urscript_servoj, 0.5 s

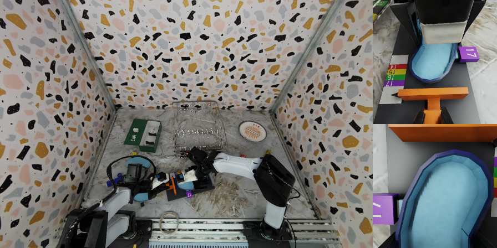R joints 51 110 70 -39 -18 -52, 199 21 32, -11 33 -94, 96 27 -1, 71. L joints -5 65 13 -10 53 55, 174 152 59, 22 -83 -51, -97 -25 0, 16. Camera -110 67 870, 64 -1 -77, 1 -100 2
servoj([0.8905, 1.9155, 1.2158, -0.6805, -0.3118, -0.9146]) # right
rq_move(60) # right
servoj([-0.0899, 1.1276, 0.2238, -0.1675, 0.9312, 0.9581]) # left
rq_move(211) # left

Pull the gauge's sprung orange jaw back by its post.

servoj([0.8921, 1.9245, 1.2158, -0.6702, -0.3006, -0.9060]) # right
rq_move(20) # right
rq_move(253) # left
